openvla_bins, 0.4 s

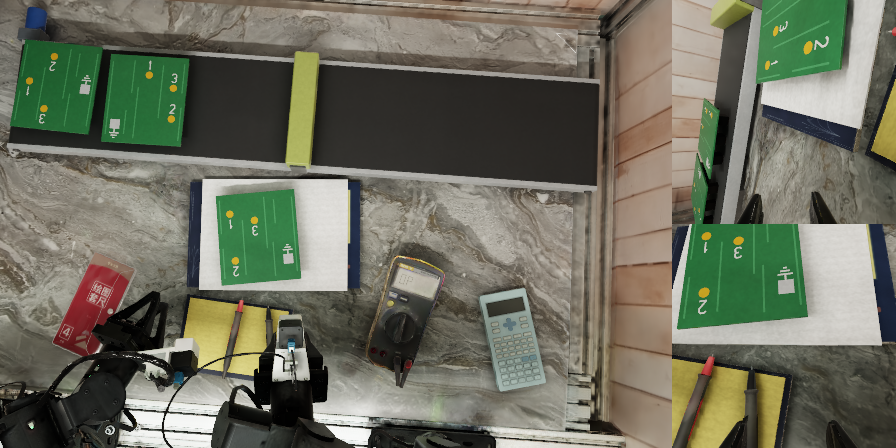R -70 178 868, -8 -60 80, 100 -2 9, 44. L -275 124 880, 37 -73 57, 15 65 74, 26. Camera 981, -1 -11 -99

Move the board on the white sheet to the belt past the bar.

167 114 115 126 135 127 179 151 130 139 143 115 150 86
